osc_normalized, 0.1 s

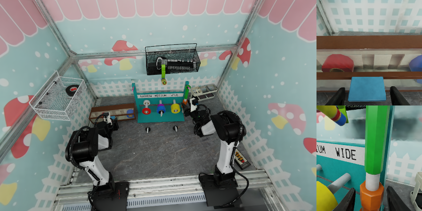R 479 -193 168, 92 39 9, 39 -92 1, 45. L 434 354 78, 94 6 -32, 5 -100 -1, 62. Camera -96 34 852, 64 -3 -77, -7 -100 -1

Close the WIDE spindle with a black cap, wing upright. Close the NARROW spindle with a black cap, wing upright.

[-0.072, -0.034, -0.017, -0.002, 0.013, -0.004, 0.02, -0.077, -0.028, 0.006, -0.004, 0.022, 0.002, -0.33]
